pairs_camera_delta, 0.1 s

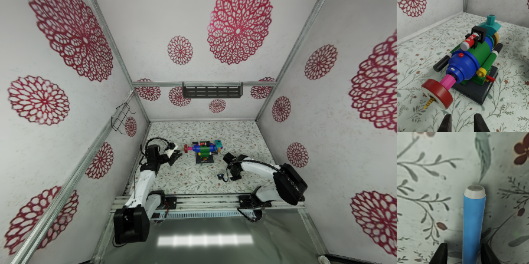R 243 329 849, 1 66 75, -26 -73 64, 32. L -128 145 783, 76 -18 63, 59 62 -53, 22. Camera 878, 0 -65 -76

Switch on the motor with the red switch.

R: position x=-9 y=-21 z=-23 rotation rx=-1.8 ry=-11.2 rz=+4.3 grip=+1 | L: position x=+0 y=+0 z=+0
